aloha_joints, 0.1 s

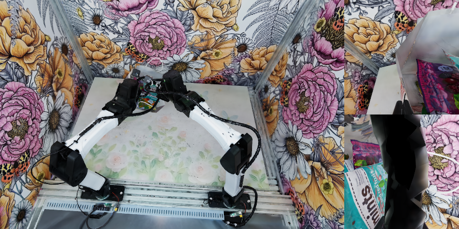R joints 44 107 110 -28 12 -42, 424 58 343, 78 46 -42, 61 -42 67, 31. L joints -24 83 72 -13 -36 13, 435 213 312, 91 23 -33, 7 -89 -44, 3. Camera -174 -12 980, 56 1 -83, 5 -100 3
[-0.417, 1.454, 1.262, -0.232, -0.623, 0.222, 0.03, 0.767, 1.874, 1.925, -0.484, 0.201, -0.734, 0.33]

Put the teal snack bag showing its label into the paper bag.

[-0.417, 1.454, 1.262, -0.232, -0.623, 0.222, 0.00, 0.767, 1.851, 1.912, -0.519, 0.201, -0.735, 0.34]
